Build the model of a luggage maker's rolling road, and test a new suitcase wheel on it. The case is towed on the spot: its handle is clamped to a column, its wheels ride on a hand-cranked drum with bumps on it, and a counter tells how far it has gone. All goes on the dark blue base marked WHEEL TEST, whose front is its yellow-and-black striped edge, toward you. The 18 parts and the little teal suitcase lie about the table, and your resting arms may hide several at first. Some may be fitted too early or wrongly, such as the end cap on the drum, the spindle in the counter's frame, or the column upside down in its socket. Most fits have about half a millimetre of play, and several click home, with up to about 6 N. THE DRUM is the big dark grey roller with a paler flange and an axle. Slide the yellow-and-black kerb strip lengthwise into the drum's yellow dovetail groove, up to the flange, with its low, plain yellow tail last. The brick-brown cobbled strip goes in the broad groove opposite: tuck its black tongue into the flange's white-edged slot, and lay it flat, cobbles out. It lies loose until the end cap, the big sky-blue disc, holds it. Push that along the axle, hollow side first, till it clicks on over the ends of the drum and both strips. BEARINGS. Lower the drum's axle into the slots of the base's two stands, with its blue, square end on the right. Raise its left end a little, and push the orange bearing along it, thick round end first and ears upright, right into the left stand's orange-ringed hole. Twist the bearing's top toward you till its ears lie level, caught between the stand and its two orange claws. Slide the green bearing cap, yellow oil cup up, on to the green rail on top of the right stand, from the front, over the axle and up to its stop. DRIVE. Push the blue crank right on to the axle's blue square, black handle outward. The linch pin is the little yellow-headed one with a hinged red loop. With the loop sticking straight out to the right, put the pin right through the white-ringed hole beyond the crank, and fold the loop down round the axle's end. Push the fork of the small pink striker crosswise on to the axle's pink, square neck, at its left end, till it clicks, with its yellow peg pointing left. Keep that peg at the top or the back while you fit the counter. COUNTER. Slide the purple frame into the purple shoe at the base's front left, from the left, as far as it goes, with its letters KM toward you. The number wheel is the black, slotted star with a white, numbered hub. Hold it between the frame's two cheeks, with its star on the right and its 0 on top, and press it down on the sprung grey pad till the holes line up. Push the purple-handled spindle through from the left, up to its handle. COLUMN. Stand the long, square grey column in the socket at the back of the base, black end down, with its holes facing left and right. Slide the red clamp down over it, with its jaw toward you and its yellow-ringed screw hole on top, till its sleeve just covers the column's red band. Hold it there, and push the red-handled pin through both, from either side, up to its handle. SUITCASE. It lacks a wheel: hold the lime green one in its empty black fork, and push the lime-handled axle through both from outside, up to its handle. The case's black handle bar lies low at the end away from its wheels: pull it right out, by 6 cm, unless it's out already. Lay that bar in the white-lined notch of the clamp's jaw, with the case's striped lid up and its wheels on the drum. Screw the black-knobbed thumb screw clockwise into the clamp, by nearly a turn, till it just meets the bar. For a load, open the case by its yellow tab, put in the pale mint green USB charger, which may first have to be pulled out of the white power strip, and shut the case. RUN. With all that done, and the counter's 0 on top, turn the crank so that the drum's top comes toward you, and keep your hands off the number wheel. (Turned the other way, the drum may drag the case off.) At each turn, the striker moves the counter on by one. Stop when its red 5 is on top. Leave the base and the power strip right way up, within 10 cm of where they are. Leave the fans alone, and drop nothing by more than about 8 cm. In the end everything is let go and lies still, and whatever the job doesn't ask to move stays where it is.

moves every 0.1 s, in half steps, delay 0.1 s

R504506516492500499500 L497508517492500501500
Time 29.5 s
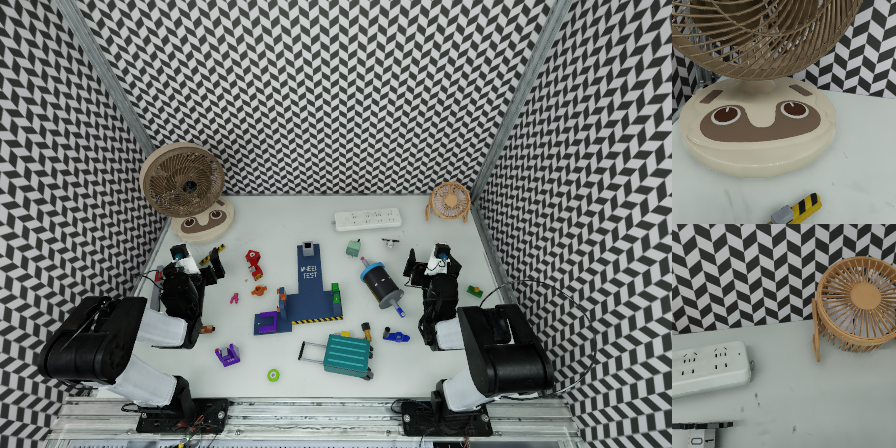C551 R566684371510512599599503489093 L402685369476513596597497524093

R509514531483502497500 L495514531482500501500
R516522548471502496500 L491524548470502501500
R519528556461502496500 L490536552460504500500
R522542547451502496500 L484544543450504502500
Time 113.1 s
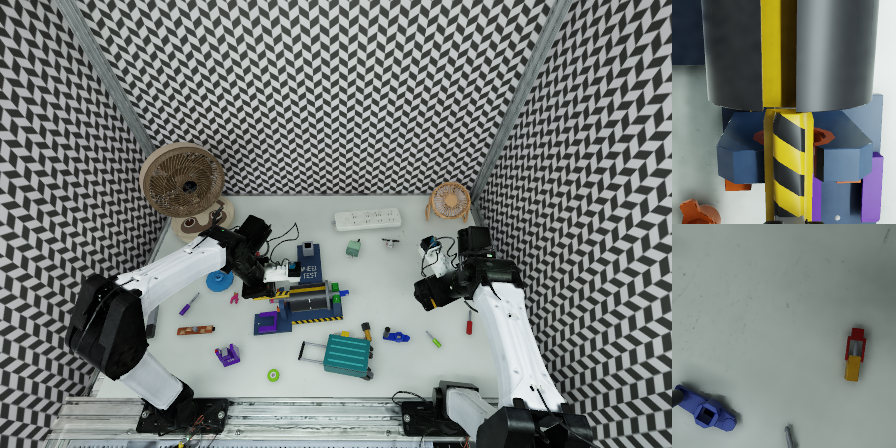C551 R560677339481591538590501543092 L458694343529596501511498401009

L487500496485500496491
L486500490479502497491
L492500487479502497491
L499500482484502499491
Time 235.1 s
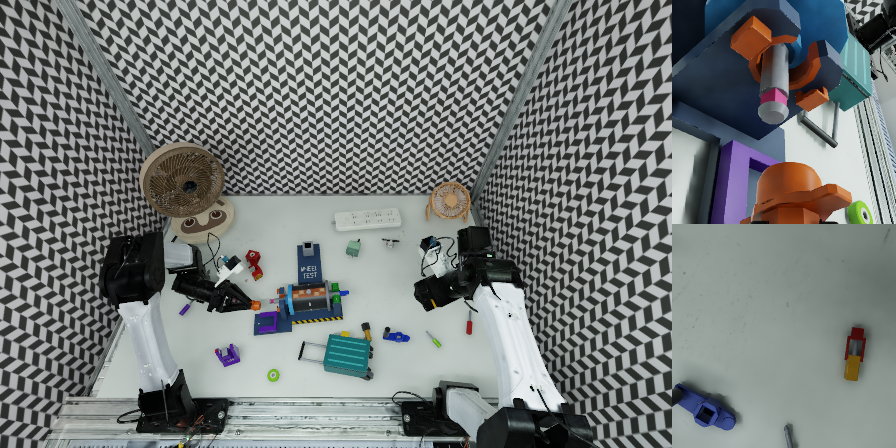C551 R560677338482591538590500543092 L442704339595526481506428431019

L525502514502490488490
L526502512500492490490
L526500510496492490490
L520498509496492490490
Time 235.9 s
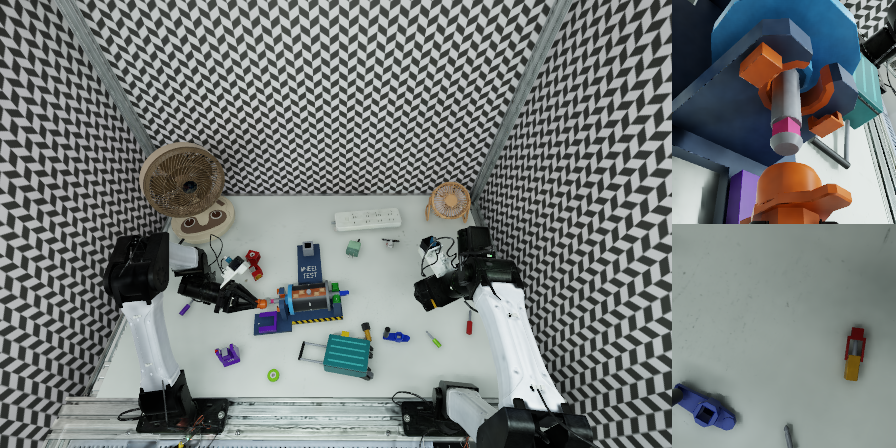C551 R560677338482591538590500543092 L446705340596523484505430429019

L507494509497494492490
L507496507497496494490
L505498503497496496490
hold
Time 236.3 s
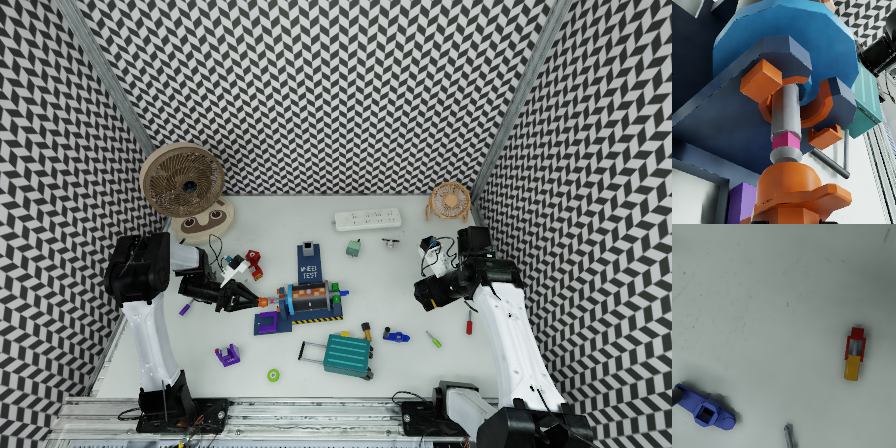C551 R560677338482591538590500543092 L446704341597521486505430429019

hold
L500504498
L500506498
L500504498
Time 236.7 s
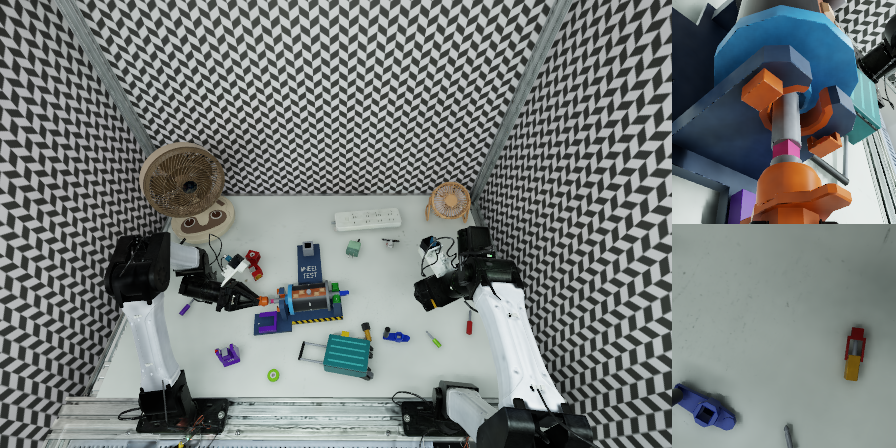C551 R560677338482591538590500543092 L447704342597520487505430429019

L500504498
hold
hold
L504502499
L506502499500504502490
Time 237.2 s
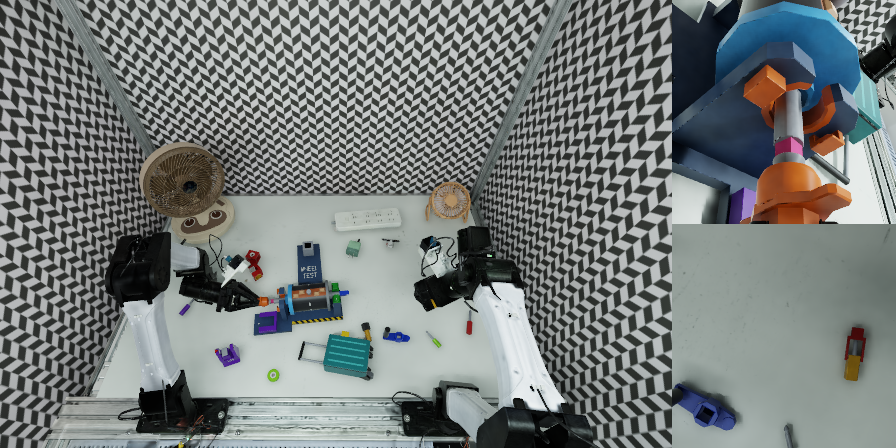C551 R560677338482591538590500543092 L447704342597520487505429430019

L508500501
L510498500
L507498503
L503498504
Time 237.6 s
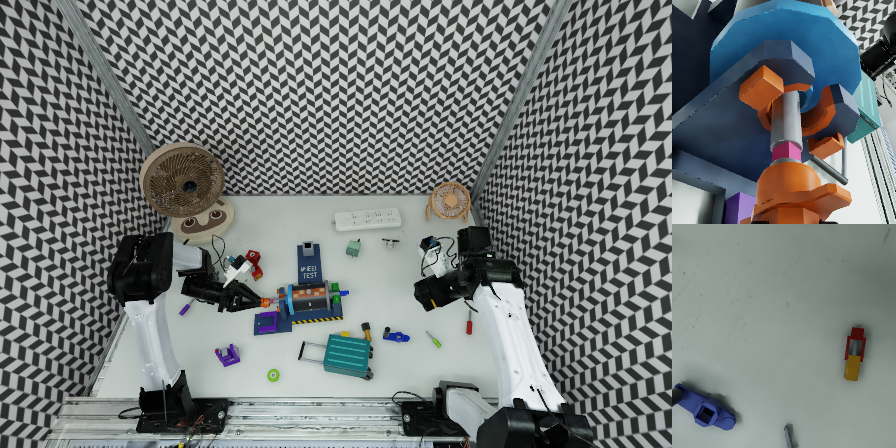C551 R560677338482591538590500543092 L448704341597521485505429430019

L501496504
L500496502
L500496502
L500496502
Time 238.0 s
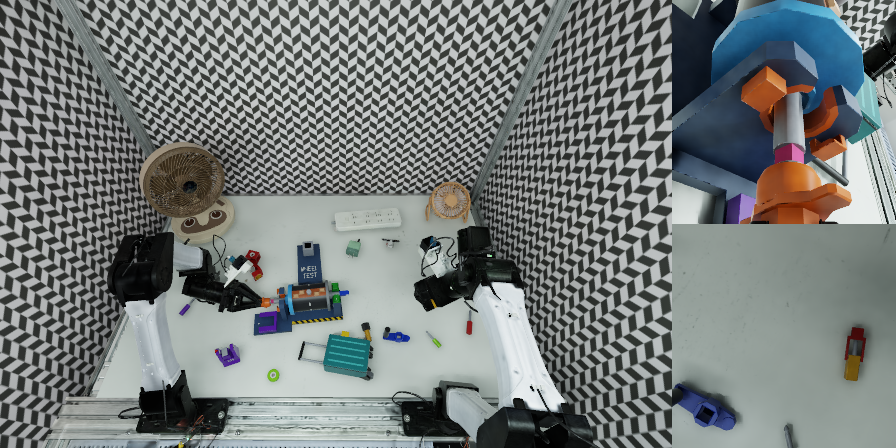C551 R560677338482591538590500543092 L448705341597521485505428430019

L500496502
L500496502
L500496502
L500496502
L500496502
L500496502
L500496502
L500496502
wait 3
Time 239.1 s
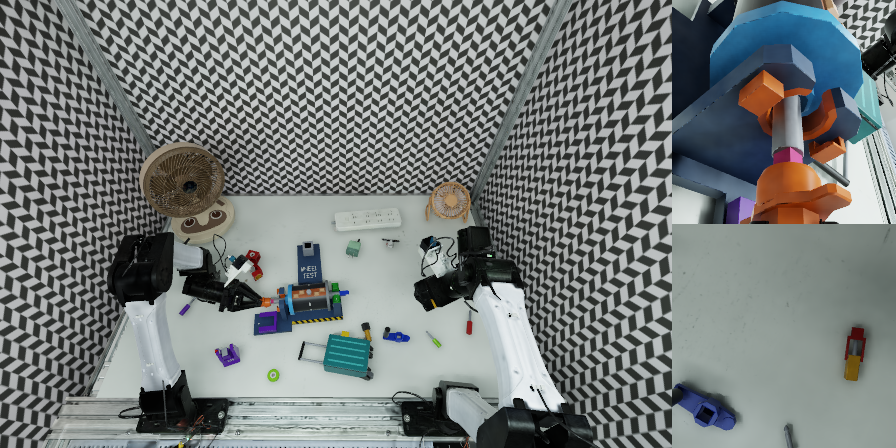C551 R560677338482591538590500543092 L449704341597521485505429430019

hold
L502500502
L506500501
L510500502
L514500502
L516500501
L519500503
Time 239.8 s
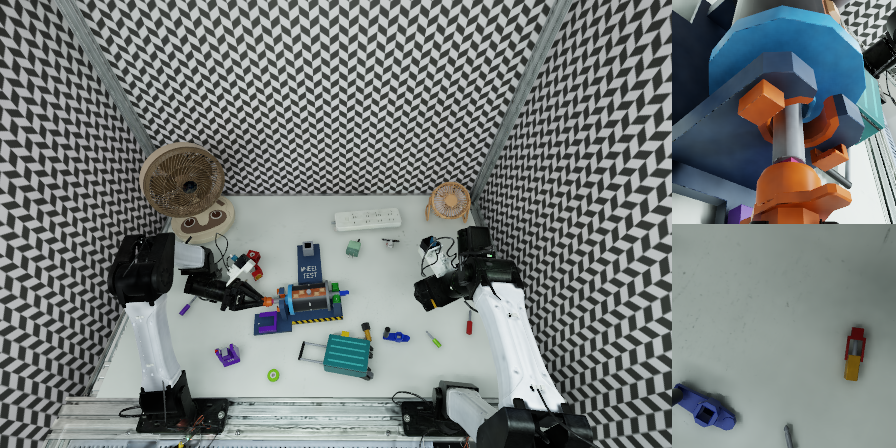C551 R560677338482591538590500543092 L450704342596522484505430429019

L516500501
L510500500
L504500499
hold
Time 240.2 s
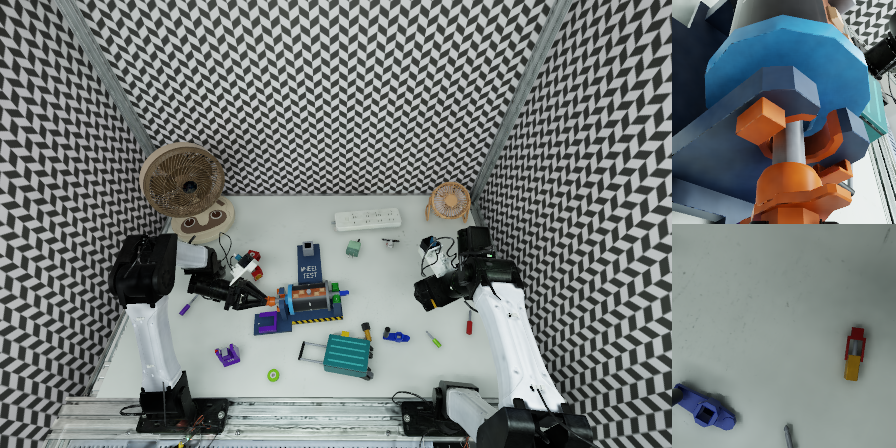C551 R560677338482591538590500543092 L452704342596523484505430429019

hold
hold
hold
L504498499500498500490
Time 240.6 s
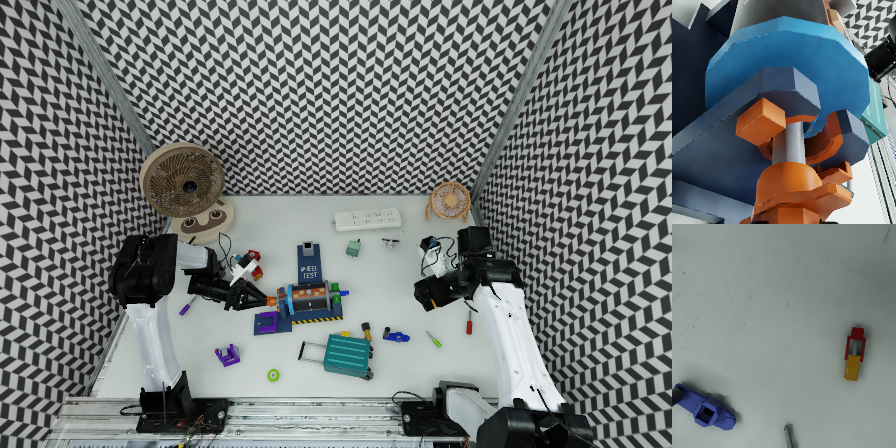C551 R560677338482591538590500543092 L452704342596522485505429429019

L506494499501500504490
L508492499
L510490498501498506490
L510494498
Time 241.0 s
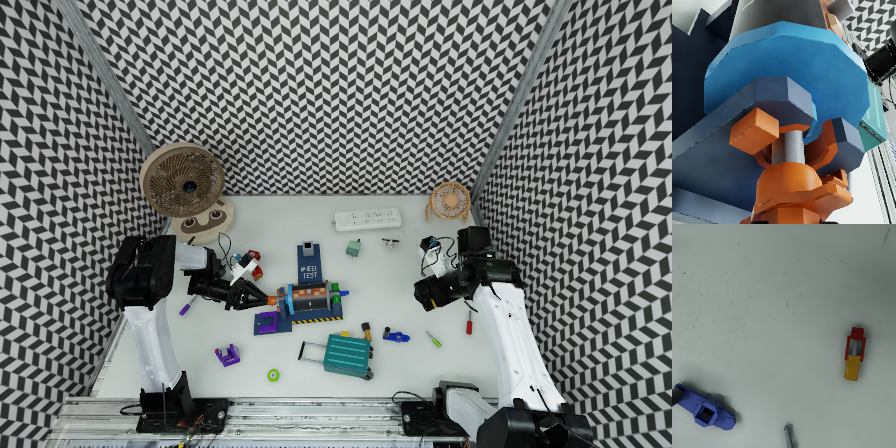C551 R560677338482591538590500543092 L453703342596523486506430429019

L510496498
L511500504
L512502502
L512502502
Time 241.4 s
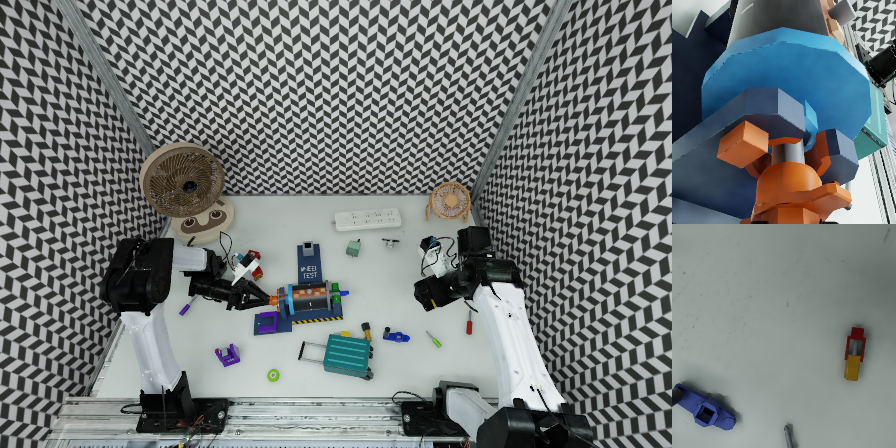C551 R560677338482591538590500543092 L454702342596524487508430429019

L511498504
L511498504
L512498502
L512498502
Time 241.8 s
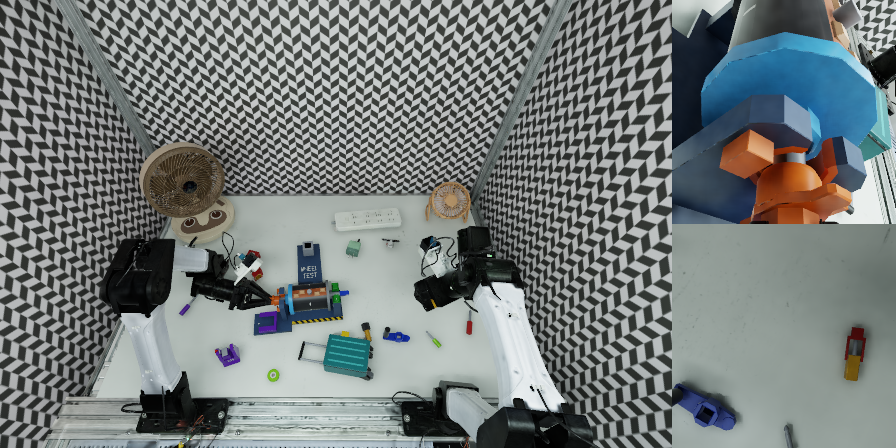C551 R560677338482591538590500543092 L455703342596525487509430430019

L516498501
L519498503
L521498503
L525500504
